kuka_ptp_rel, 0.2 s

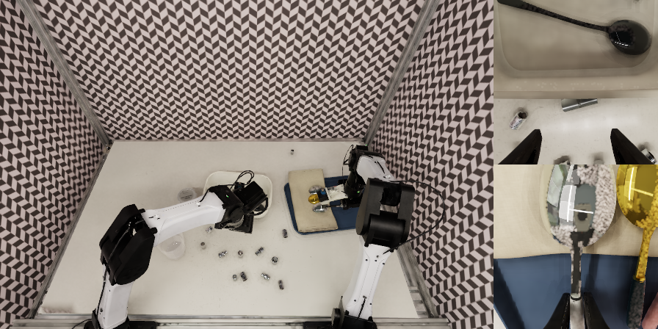R joints -13 124 95 -61 0 -109, 398 -398 27, -1 0 -100, 99 10 -1, 11. L joints -52 118 93 -53 -17 -42, 310 -8 66, 34 3 -94, -13 -99 -8, 64. Camera -111 -60 877, 64 1 -77, 0 -100 -1

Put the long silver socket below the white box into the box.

R: PTP_REL {A1 0.02, A2 0.03, A3 -0.10, A4 0.07, A5 0.00, A6 0.02}
R: GRIP(0.0)
L: PTP_REL {A1 -0.09, A2 1.02, A3 -0.46, A4 0.78, A5 -0.38, A6 -4.58}
L: GRIP(64.7)
